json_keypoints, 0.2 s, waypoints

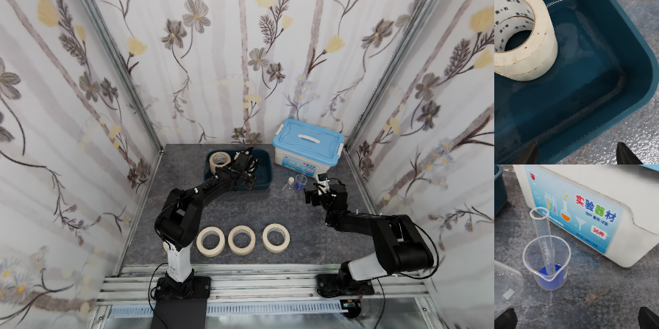R 384 -264 97, 88 12 -46, 17 -98 8, 95. L 420 54 124, 51 -28 -82, -49 -87 -1, 61. Camera -125 72 903, 63 -2 -77, -2 -100 0
{"right": {"points": [278.9, -277.6, 152.9, 374.6, -207.2, 92.9, 394.1, -320.2, 101.7]}, "left": {"points": [359.2, 86.9, 222.3, 400.5, 18.4, 124.2, 439.9, 88.8, 124.8]}}

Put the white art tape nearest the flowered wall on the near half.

{"right": {"points": [278.9, -277.6, 153.0, 374.6, -207.1, 93.1, 394.2, -320.1, 101.8]}, "left": {"points": [437.9, 68.6, 218.0, 490.0, 1.9, 123.8, 522.5, 76.1, 124.1]}}
